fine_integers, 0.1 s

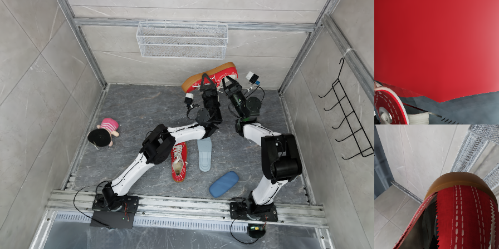R 469 -147 358, 75 53 39, 54 -16 -82, 0. L 479 -73 324, 89 25 39, -44 18 88, 86. Camera -174 -27 938, 56 3 -83, 6 -100 0
46866,-14739,35845,-12194,3136,-12456,0,47901,-7306,32396,6124,11263,13526,8557

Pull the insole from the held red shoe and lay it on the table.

46259,-14720,36416,-11845,2871,-12453,0,48234,-6730,32325,6064,11568,13676,4502
